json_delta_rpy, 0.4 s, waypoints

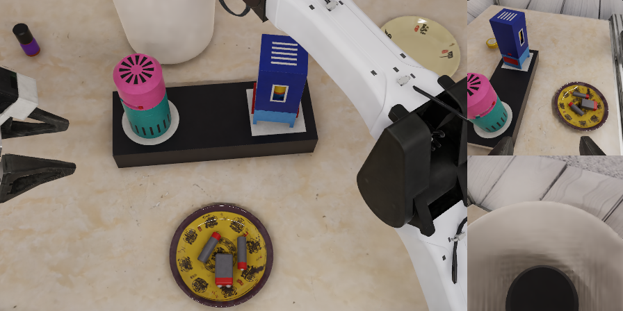R 566 69 256, 74 50 -46, 56 -83 -1, 27. L 238 178 254, 23 -86 -46, -96 -26 2, 49. Camera 3 -2 745, 41 -2 -91, -1 -100 2

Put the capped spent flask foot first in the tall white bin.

{"right": {"position": {"x": -1.2, "y": -1.0, "z": 15.2}, "rotation": {"roll": 1.0, "pitch": -1.3, "yaw": 0.0}, "grip": 0.00}, "left": {"rotation": {"roll": 0.0, "pitch": 0.0, "yaw": 0.1}, "grip": 0.54}}
